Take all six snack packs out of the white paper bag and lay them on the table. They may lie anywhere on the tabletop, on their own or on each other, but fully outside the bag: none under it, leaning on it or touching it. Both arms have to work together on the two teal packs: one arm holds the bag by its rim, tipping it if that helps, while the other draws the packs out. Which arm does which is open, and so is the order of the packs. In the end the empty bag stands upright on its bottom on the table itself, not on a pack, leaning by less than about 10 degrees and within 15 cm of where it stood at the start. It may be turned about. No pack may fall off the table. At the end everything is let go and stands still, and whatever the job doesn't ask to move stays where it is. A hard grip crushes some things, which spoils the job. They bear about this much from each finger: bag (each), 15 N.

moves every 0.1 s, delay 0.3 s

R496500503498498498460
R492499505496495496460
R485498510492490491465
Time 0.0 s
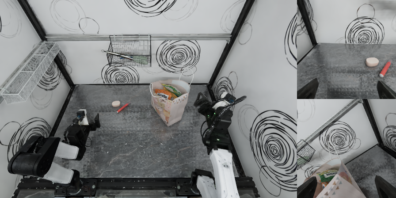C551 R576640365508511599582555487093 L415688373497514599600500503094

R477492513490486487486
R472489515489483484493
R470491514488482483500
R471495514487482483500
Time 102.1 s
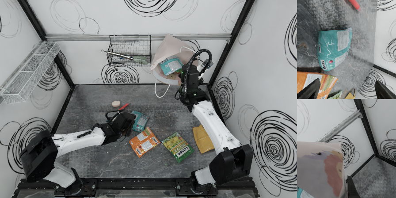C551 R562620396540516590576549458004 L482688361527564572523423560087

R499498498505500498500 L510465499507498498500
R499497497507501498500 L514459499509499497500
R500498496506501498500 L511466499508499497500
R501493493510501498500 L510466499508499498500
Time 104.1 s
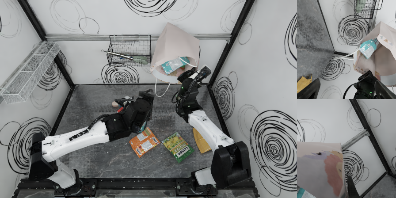C551 R561616393541484590580553473004 L508632360534525591507403524087

R499502501 L521475513508500500500
R499502501 L522479514507500500500
R499502501 L521492523506501501500
R500502501 L518504533504500502500
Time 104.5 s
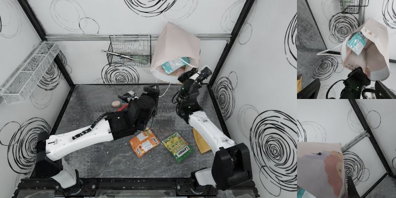C551 R561615392542482589580553473004 L514621360534517592505401517087

R500502501 L519508537503501502500
R500502501 L519512543
R500502501 L519514543501503501500
R500502501 L517510534501503500500
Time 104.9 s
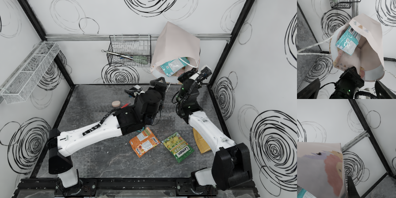C551 R561615392542482589580553473004 L520619367533513594504401512087

R499499498504500499500 L516510533501504500500
R499497495508500498500 L517511533501504500500
R497491490514500496500 L514508525501504500500
R496484486520500496500 L509508517501503501500
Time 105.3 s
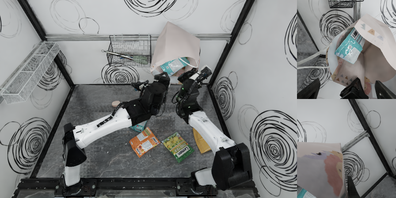C551 R561615392542482589580553473004 L524623379532514594505401513087

R496479484522500496500 L506507508501503502500
R496478485522499496500 L505502505501503501500
R495481486520499496500 L505502505
R493484488518498495500 L505502505
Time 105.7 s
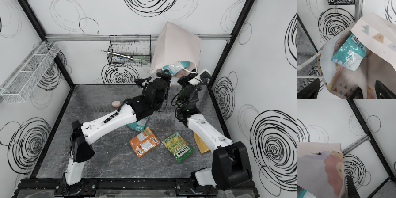C551 R561615389542470586582554479004 L526625384533513594505401513087

R492490493513498495500 L504503505
R493494497508498496500 L502505504
R493498501503498496500 L501503503
R492503505499498495500 L499499502
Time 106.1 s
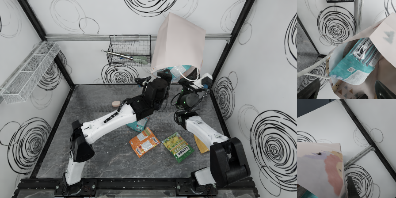C551 R561610384542454578582556488004 L527625384535513593505401512087

R492509511493497496500 L498499502
R492514516488497497500 L498499501
R494518521482497499500
R496518522479497500500
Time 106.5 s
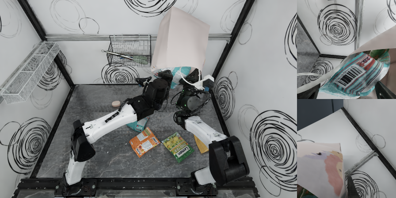C551 R562607382543449575582557491004 L527626385535513593506401512087

R498514519480498502500
R500510514485499502500
R501511512486500502500
R502512512486500502500
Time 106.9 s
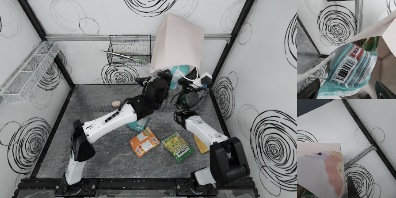C551 R560611387541461582583555485004 L527626385535513593506401512087

R503511511486500502500
R504508510486501503500
R505507509487501503500
R505504506490501503500
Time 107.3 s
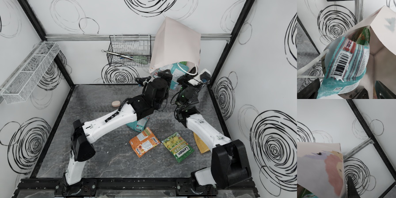C551 R560614390540471587582554480004 L527625385535513593506401512087

R505503502493501502500
R506502500496501501500
R506498499
R506495498
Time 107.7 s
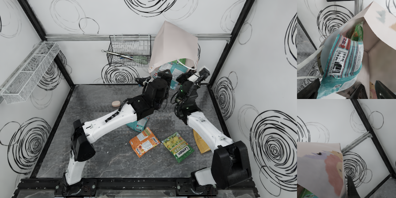C551 R559616393540480590581553475004 L527626385535513593506401512087

R505494498
R504494498
R502494498
R501495499
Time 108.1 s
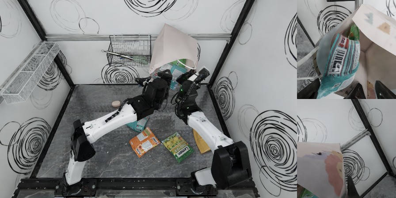C551 R560617393540483590581552474004 L527626385535513593506401512087

R501498500
hold
hold
hold
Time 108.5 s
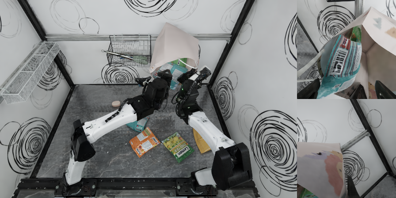C551 R561616392541482590581553474004 L527626385535513593505401512087

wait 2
L501499502504500499495
L502498504508500497495
L503494508515500495494
L504485511522500492494
L504477514526500489494
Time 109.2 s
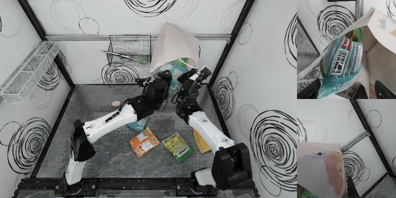C551 R561616392541482590581553474004 L528628386535512593506401511083

L503475517529500488494
R499497497503501499500 L502479513525500490494
R498495494505501498500 L502487506521501493494
R497492490509502497500 L502488497518503495494
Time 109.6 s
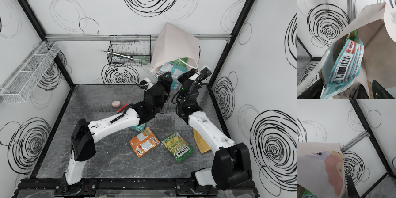C551 R561616392541482589581553474004 L529625388534492594498400492076

R497493487511502496500 L502487494517503495494
R495494487510502495500 L503489494516503496494
R496496490507501495500 L504493496512503498494
R496496491506501496500 L505498497511503499494
